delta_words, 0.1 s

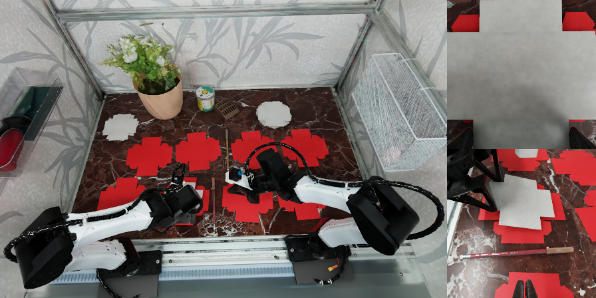R 14 805 348, -84 54 5, 6 0 100, 2. L -166 859 296, 0 93 37, 100 1 -3, 79. Camera 903, -1 84 54, 100 2 0

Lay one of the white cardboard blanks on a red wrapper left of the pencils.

R right 0 tipaway 0 close 1 L right 1 down 8 away 4 tipaway 1 ccw 1 tipright 1 close 4
